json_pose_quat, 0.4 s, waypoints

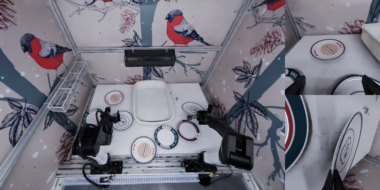R 333 -372 70, 63 2 -77, 77 -2 63, 4. L 363 305 105, 98 1 -19, 0 -100 -4, 93. Camera -128 69 889, 64 -1 -77, -2 -100 -1
{"right": {"position": [0.333, -0.372, 0.070], "rotation": [0.230, 0.669, 0.663, 0.245], "gripper": 0.004}, "left": {"position": [0.363, 0.305, 0.105], "rotation": [0.015, -0.773, 0.010, -0.635], "gripper": 0.093}}

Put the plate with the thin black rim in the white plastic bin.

{"right": {"position": [0.338, -0.375, 0.086], "rotation": [0.250, 0.662, 0.660, 0.252], "gripper": 0.000}, "left": {"position": [0.363, 0.305, 0.106]}}
